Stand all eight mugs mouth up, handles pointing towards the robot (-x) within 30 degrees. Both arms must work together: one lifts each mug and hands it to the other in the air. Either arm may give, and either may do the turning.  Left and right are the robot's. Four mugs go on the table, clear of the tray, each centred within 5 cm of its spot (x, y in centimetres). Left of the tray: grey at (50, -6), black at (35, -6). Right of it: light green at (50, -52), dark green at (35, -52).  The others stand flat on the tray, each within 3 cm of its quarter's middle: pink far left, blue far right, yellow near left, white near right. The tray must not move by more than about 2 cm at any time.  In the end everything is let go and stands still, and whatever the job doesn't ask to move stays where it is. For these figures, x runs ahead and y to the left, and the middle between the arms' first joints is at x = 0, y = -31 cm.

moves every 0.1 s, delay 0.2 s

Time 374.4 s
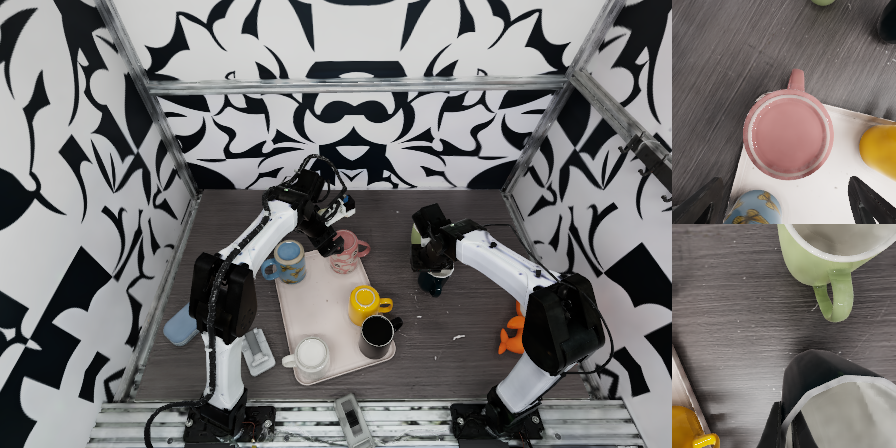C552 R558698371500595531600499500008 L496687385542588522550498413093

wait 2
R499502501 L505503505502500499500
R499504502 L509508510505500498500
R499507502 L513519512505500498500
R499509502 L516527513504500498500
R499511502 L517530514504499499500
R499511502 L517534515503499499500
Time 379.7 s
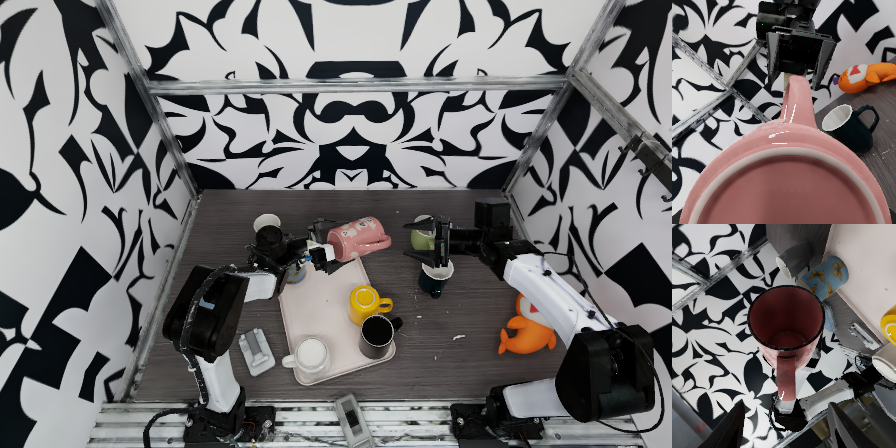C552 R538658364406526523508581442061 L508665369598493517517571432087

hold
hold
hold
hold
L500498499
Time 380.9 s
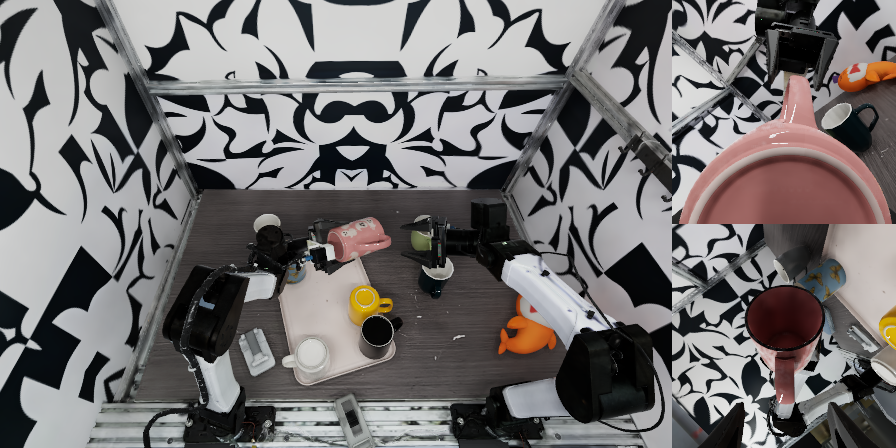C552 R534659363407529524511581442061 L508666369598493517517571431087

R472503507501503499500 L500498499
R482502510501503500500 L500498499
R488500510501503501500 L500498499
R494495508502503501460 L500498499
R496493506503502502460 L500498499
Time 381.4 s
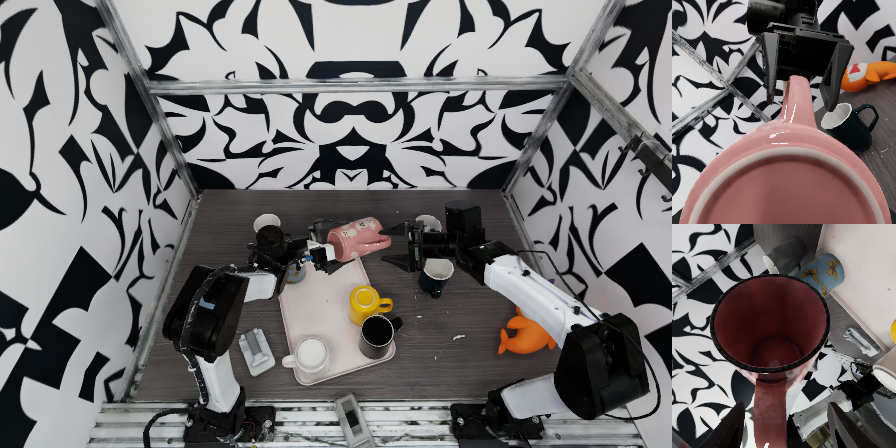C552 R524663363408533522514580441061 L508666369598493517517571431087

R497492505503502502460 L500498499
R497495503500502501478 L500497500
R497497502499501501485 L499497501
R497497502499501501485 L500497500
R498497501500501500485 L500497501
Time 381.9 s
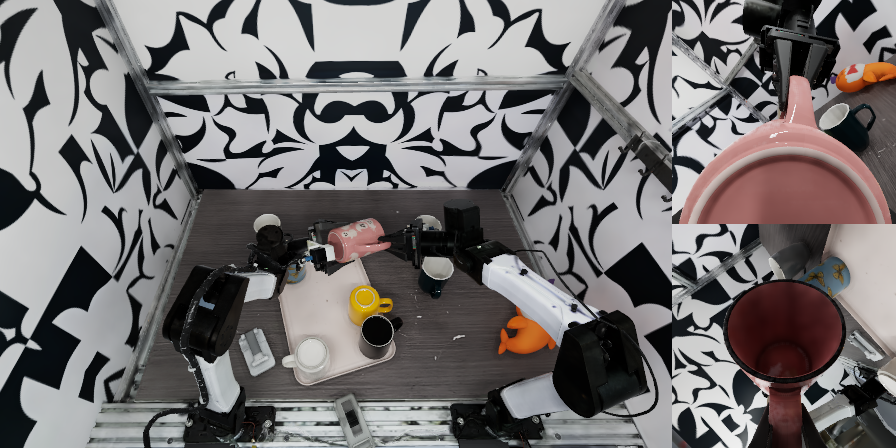C552 R524661364408531524513581443017 L508666369598494516516570431087

R498497501 L498496498502501499514
R498497501 L497496496502502499508
R498498501 L486500493500503500506
R499496500 L475510493495503501500
R500496500 L453522498487497504500
R502498500 L436533503480491506500
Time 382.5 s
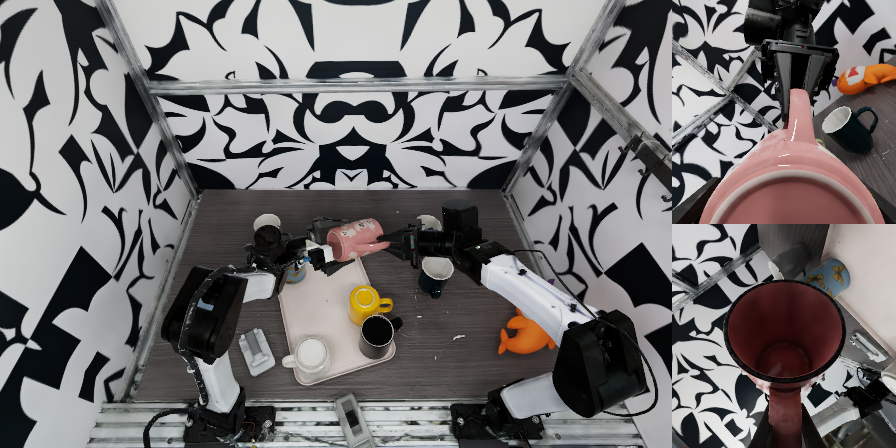C552 R523661365409532525512581442017 L506663367599492513515574434094

R501508499504502491490 L434536507475487508500
R498516496507505483490 L443538509472486509500
R487513490515505475490 L459548502466490509500
R477503485522502472490 L468558499461491509500
R471492481528500469490 L469562499459490510500
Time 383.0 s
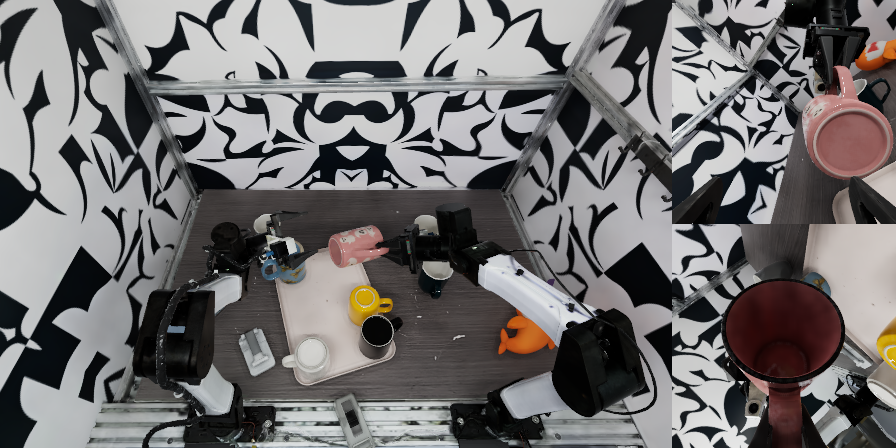C552 R522671362416548527523575439016 L482660372594499534525572435094

R471481483532499469490 L466559500459489510500
R472477487534500470490 L467557496458488511500
R474477490534501470490 L468559490457489512500
R473483491533502470490 L470560482454489514500
R472488492532502470490 L471560476453489515500
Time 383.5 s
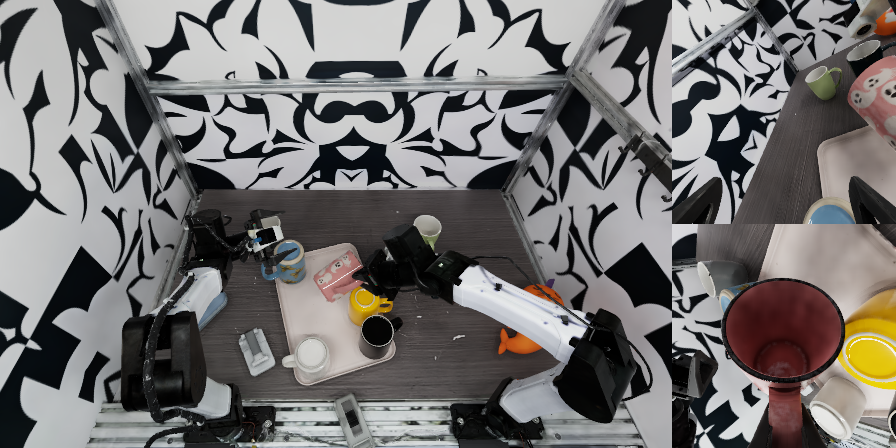C552 R508676346441574533564568463016 L467666378583523551531557424094

R470491490531502472490 L472561470451490517500
R469489490530502475490 L473563466449490518500
R473484495527503483490 L473565465447491518462
R477481500523503490490 L473569464445491518462
R490477509519505496490 L476569465447491517481
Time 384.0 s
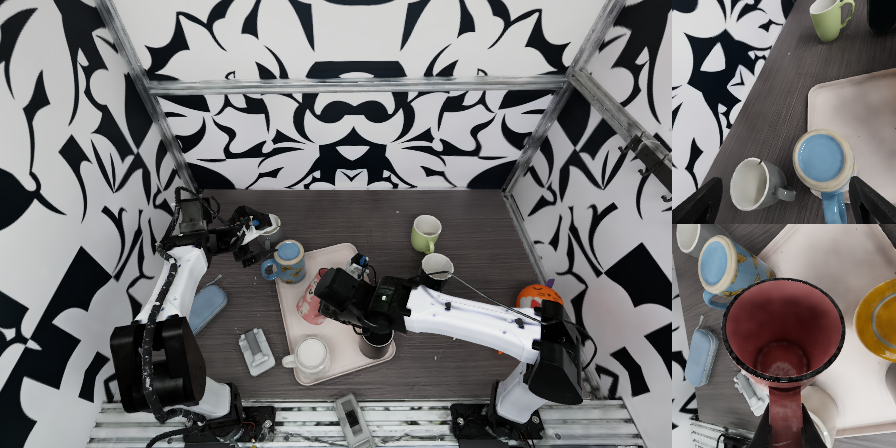C552 R491682333467581548590542489016 L454671378561559553535540415075

R498475516515507501490 L480565466450492515500
R502475519513507503490 L488557468456495511500
R502475518512507504490 L495551471462497507500
R500475517511506505490 L504544469468499501500
R499475517510506506490 L508538468473500497500
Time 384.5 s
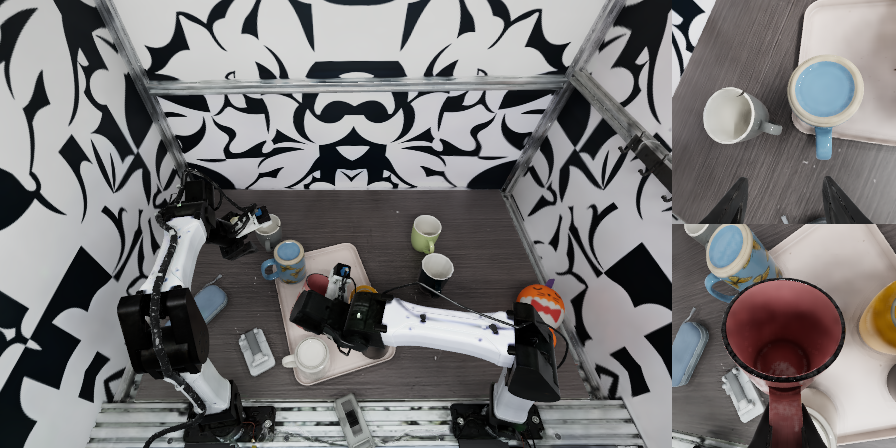C552 R489682331472580553593536494016 L443682379537586535539520410056

R499477515509506506490 L511534469476500495500
R498479512508505505490 L512531471478500493500
R499484509506504504490 L513530473479501493500
R500488506504503504490 L514530473479501492500
R500493503502502503490 L513527475481501493500
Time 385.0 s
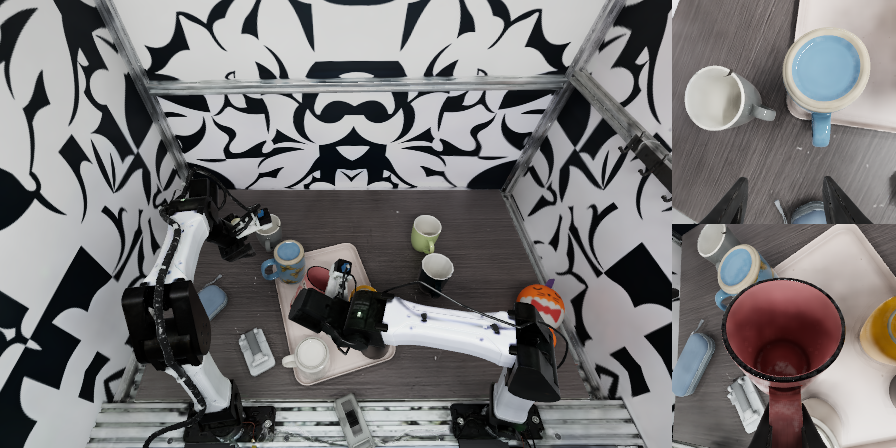C552 R488678334473575560592538493016 L441684377533590530540515410056

R501496500 L511520478485501493500
R501497499 L509511482489501495500
R502498499 L506506485492500496500
R502499499 L504505489494500498500
L502504493497500499500
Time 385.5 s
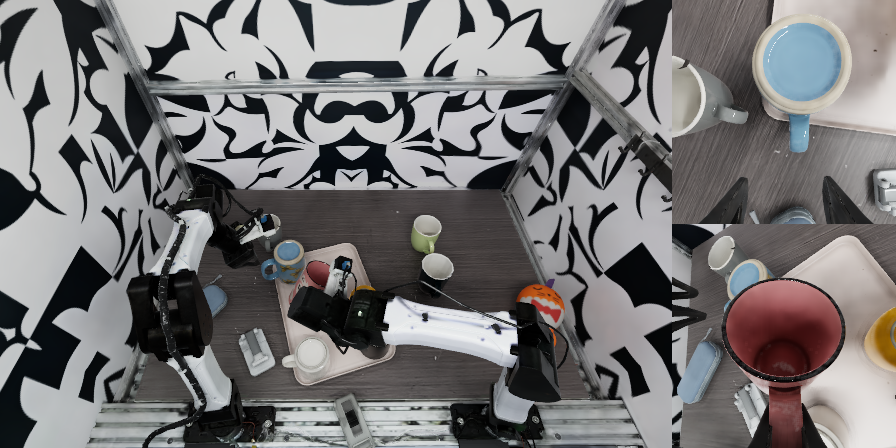C552 R488676335472573562591541493016 L444690373538591517540501408056

R501502499 L501504497
R501504499 L500502499
R500504499
R500505499 L499499502
R501504499 L499499502
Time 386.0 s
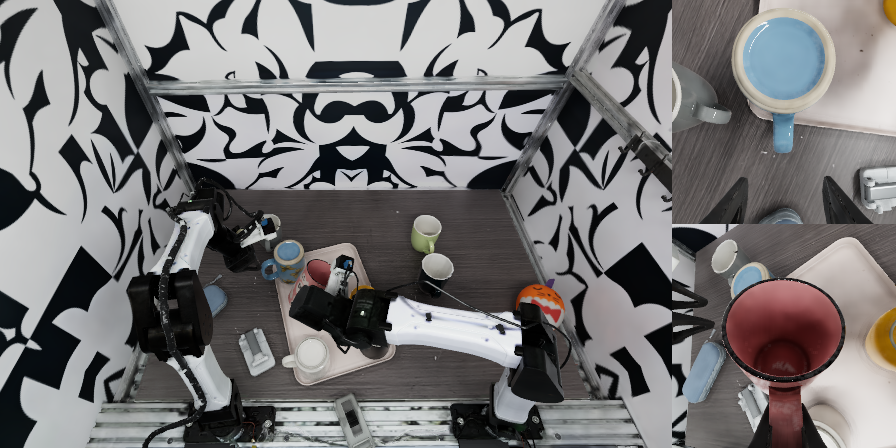C552 R488675335471573562591542493016 L445691371539591514540497408056

R501504499 L499499502
R501504499 L499499502
R500504499 L499499502
R501504499 L499499502
R501504499 L499499502
R500504499
R500502499
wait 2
L502507506502500500500
L504515512504500501500
L508528511503500500500
L512537508
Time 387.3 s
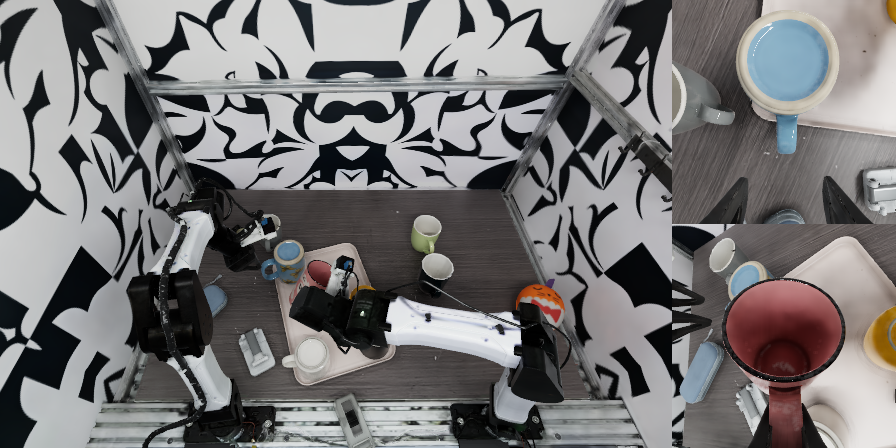C552 R489676335472573562591541493016 L445692372538591517540500408056

L512538505499499500500
L512534504499499500500
L508522504500499500491
L504515503500499501491
L500507502500499501460
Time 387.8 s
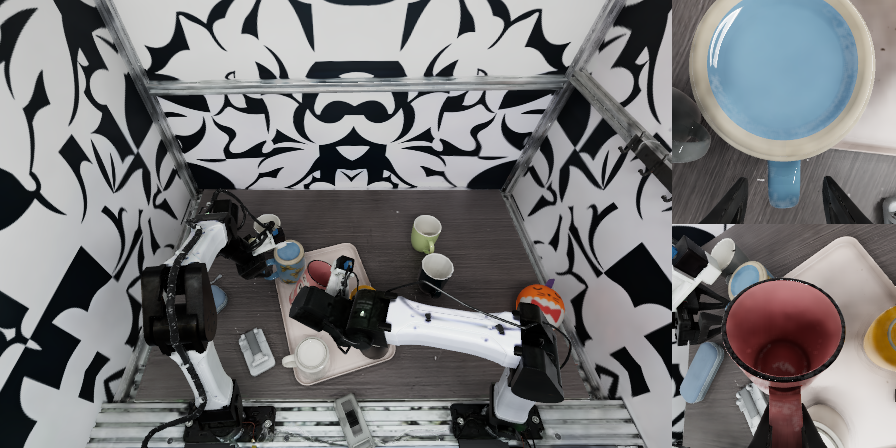C552 R489676335472573562591541493016 L450704373539591514538498408052

L498504501500499501460
L498504499499499501470
L498504499499499501483
L500499495497498500483
L501494491495498500483
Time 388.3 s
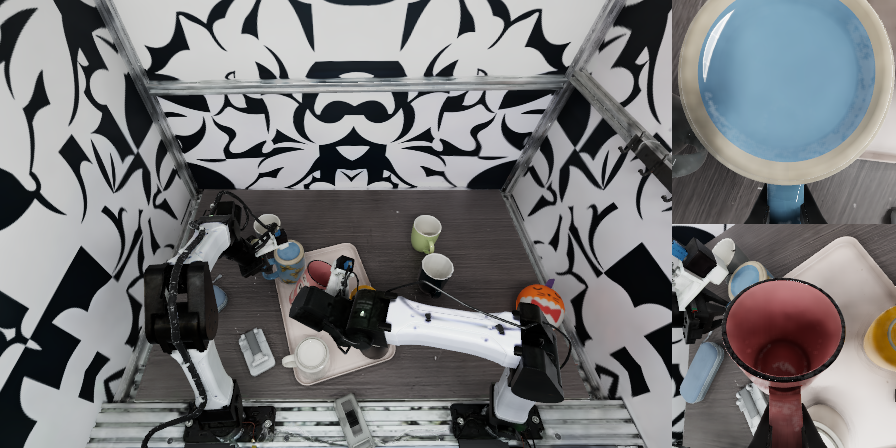C552 R489676335472573562591541493016 L451705374539591516539499408017

L507482491493496498490
L512470492492494496490
L524458497490489490490
L533449503490484485490
L542445508488479478490
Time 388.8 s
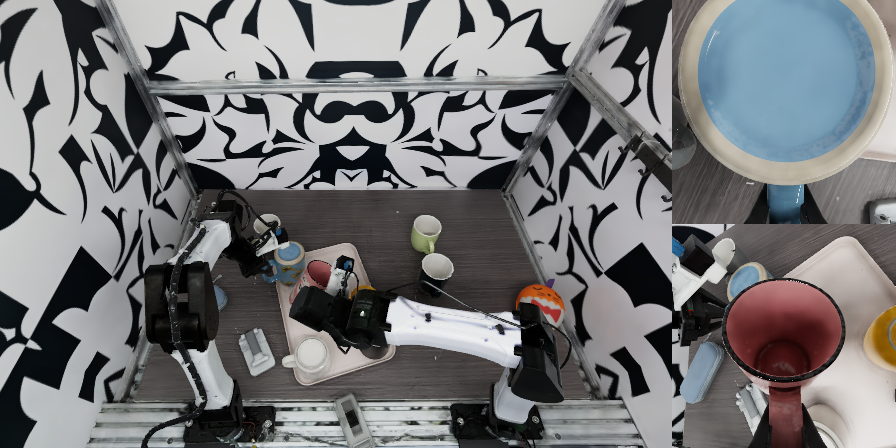C552 R489676335472573562591541493016 L453701371539592509543491410017

L550444508485477472490
L552446509482475468490
L552447510479474466490
L548448512478474464490
L545447515477475463490
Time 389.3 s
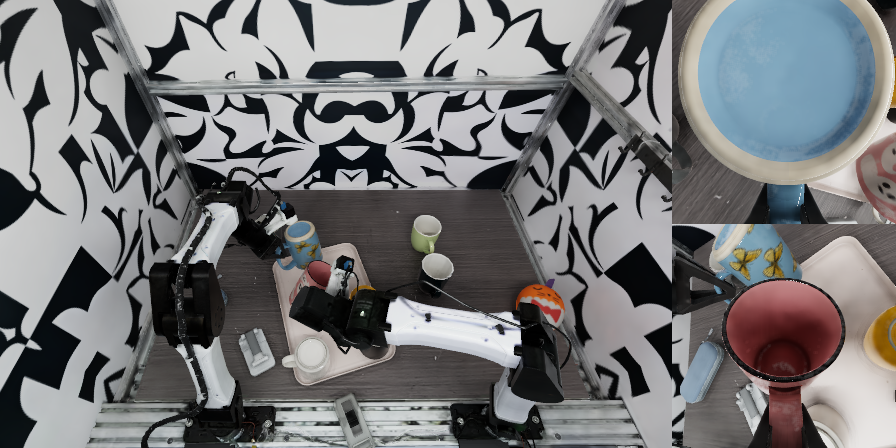C552 R489676335472573562591541493016 L466687375555583507562465430017

L542447516476477462490
L541445517476479462490
R498504511503498494490 L540442514476481462490
R497508522507497489490 L540439513477483462490
R497519539510498480490 L538439511479487464490
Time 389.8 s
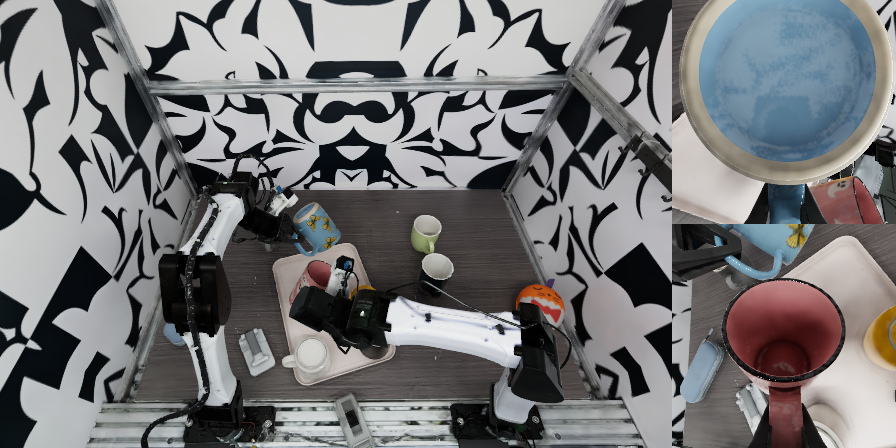C552 R489676335472573562591541493016 L478678380577564504562427472017

R498526554513499474490 L535440509481490466490
R486523555517500471490 L528447505485494471490
R476517550519500470490 L522453503489497475490
R463506537520500477490 L515461500496500481490
R458498524519499483490 L511466498502502485490
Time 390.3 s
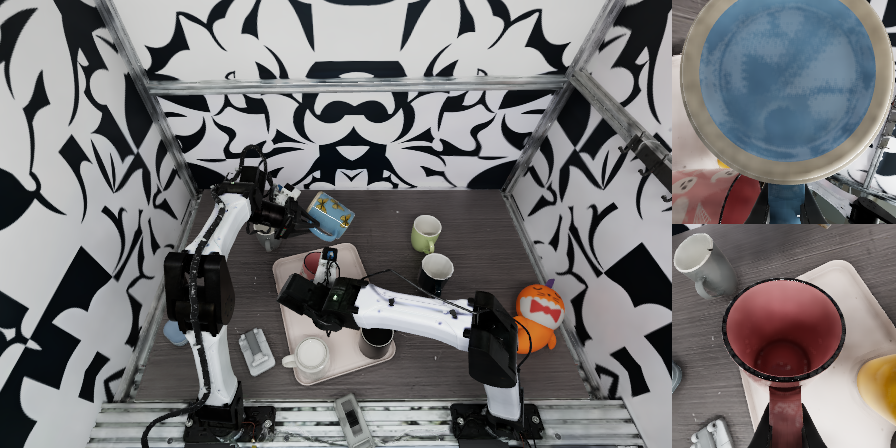C552 R484689352491572568599515497016 L488668383590543505543410509017

R470502512516500486490 L508468497506504487490
R481508507514500488490 L507469497508505488490
R498515504510501488490 L507468496509505489490
R508517504507502489490 L507469497510505489490
R508508506507502492490 L506471497509505490490
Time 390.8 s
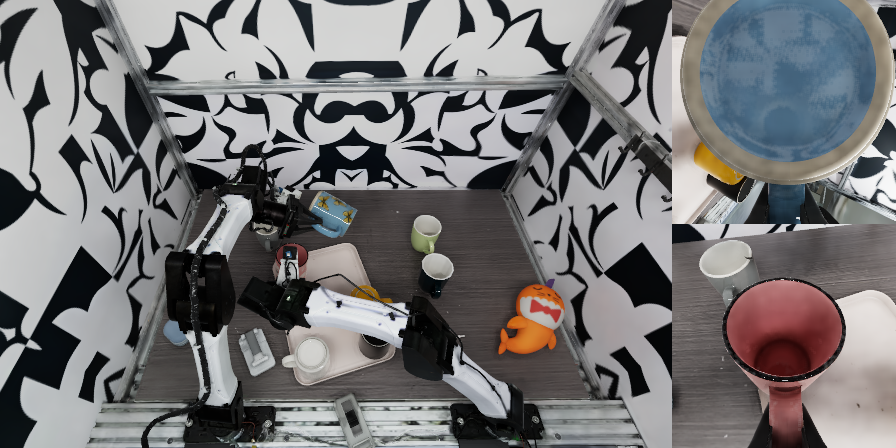C552 R469695357496564577600505502016 L489667384592539505538409516017

R508503505507502493490 L505473496508504492490
R507501505506502494490 L503477495506503494490
R507500505506502494490 L502481496506502496490
R508501505506502494490 L501484497505501497490
R507501505506502494490 L500489498504501499490
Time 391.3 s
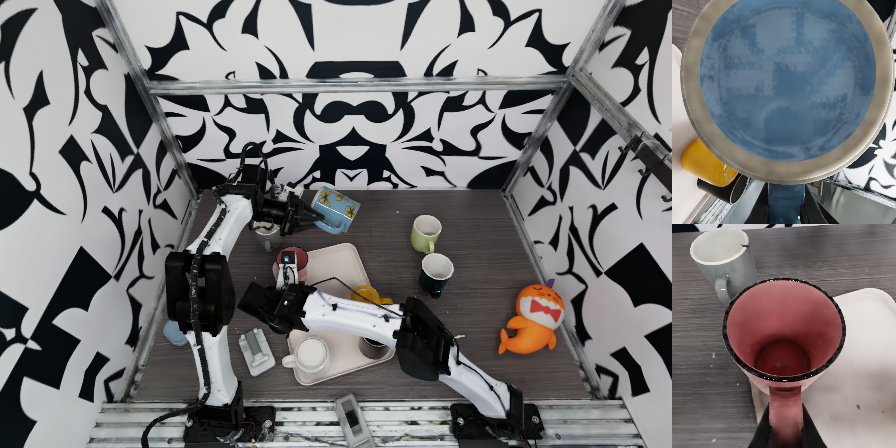C552 R469697357497564577600503502016 L490663383595532504532406511017

R507501504505502494490 L500496500
R505501503504502495490 L500502501
R504501501503501497490 L500505501
R502500500 L500506501
R501498499 L499506501
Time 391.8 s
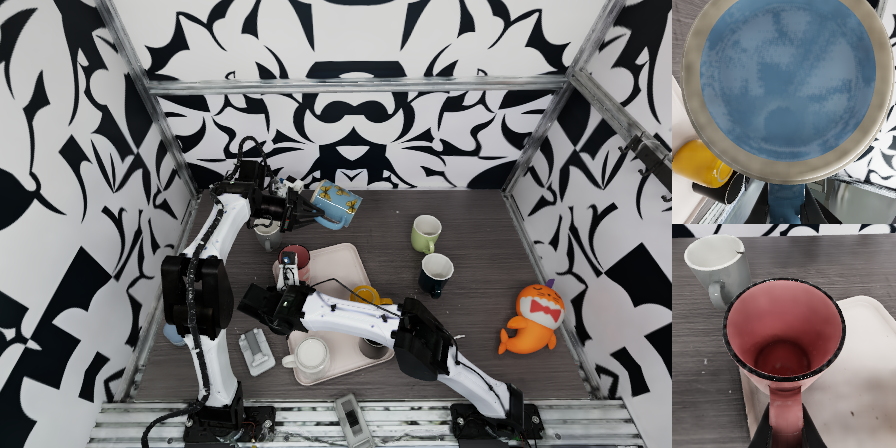C552 R470698358501560580600498500016 L491658383595530504530405506017

R500497499 L499505501
R500498498 L499505501
R500498498 L500505502
R500498499 L499505502
R500497499 L499505502
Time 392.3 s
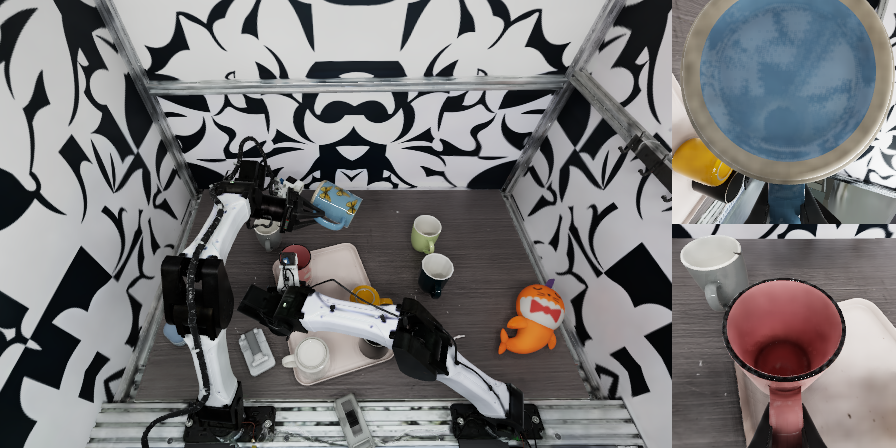C552 R471698358502559581600497500016 L491658382595530504530405506017

R500497500 L500505502
R500497500 L500505502
R500496500 L499504502
R499495500 L500505502
R499495500 L500504502
R499495500 L500504502
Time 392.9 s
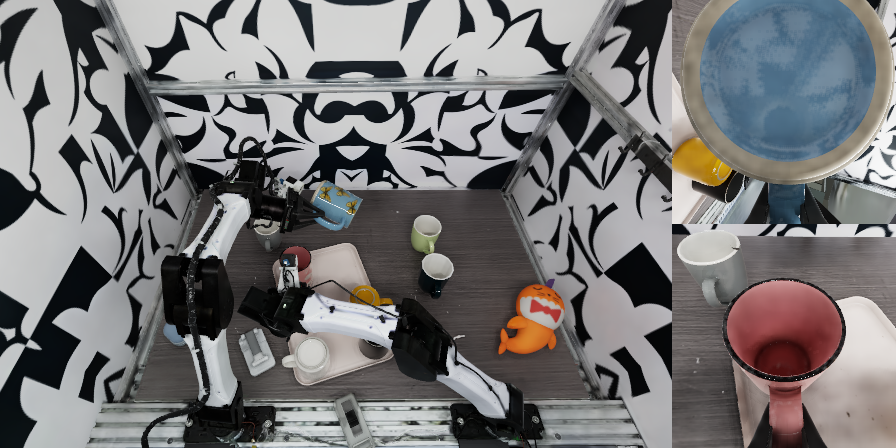C552 R471698358502559580600496500016 L491659382595530504530405507017

R499495500 L500504502
R499495500 L500503502
R499496500 L500502501
R499496500
R499496500
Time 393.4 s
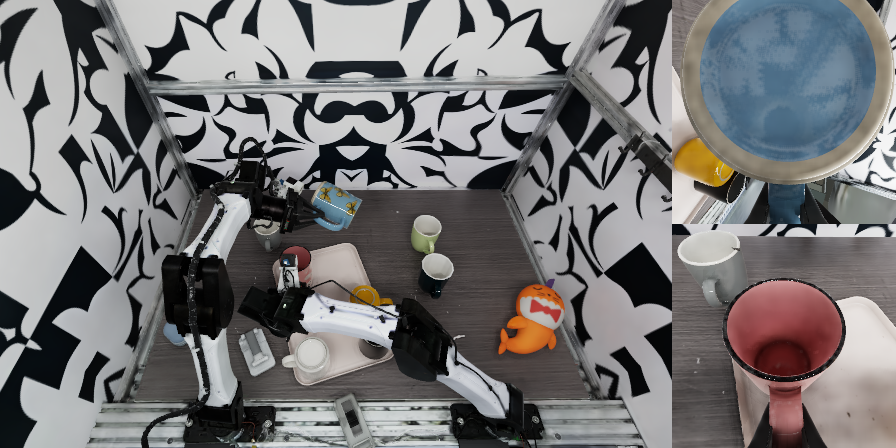C552 R471698358502559580600496500016 L491660383595531504531405507017

R499496500
R499499500
R498502501500500500490
R498504501
R498508500
R499511500
R501514500500500498490
R502514499499500497525
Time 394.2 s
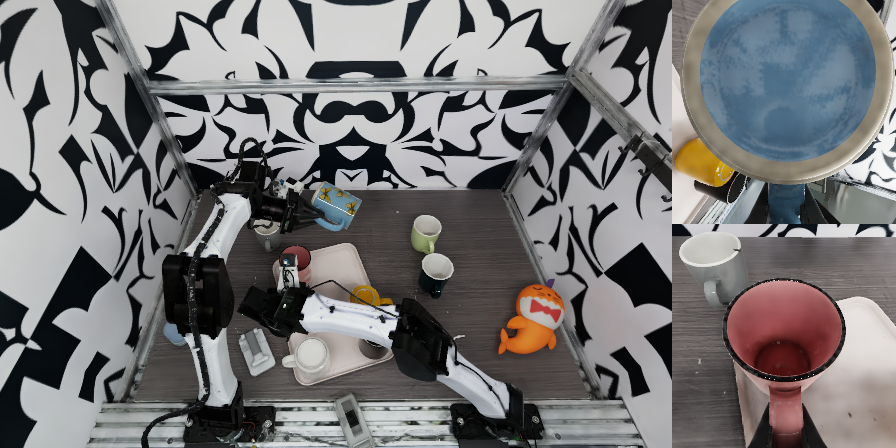C552 R470698358502559581600497500016 L491660383595531504531405507017

R503510499499500497525
R504507498499500496520
R505512494496499495500
R496505488494497500500
R486496483493496505500
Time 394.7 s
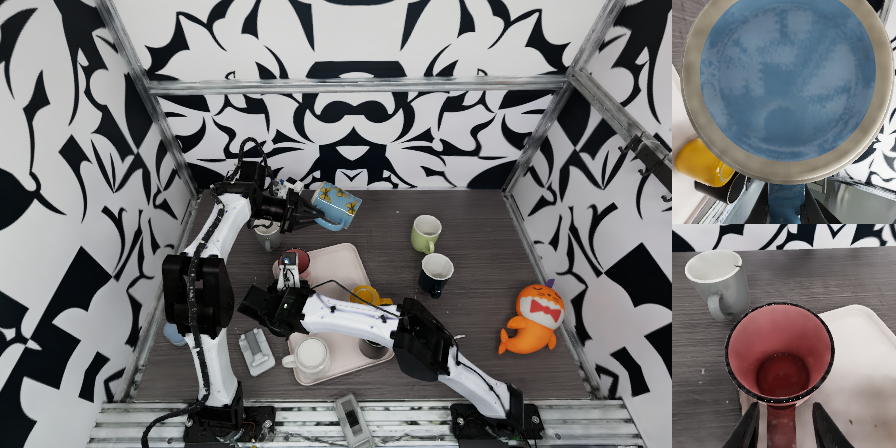C552 R471695359502555584600499498040 L491660383595531504531405507017

R494487483491494513500
R505482485489492519500
R524487492486490525500
R528491498484489530500
R530499505484487534500
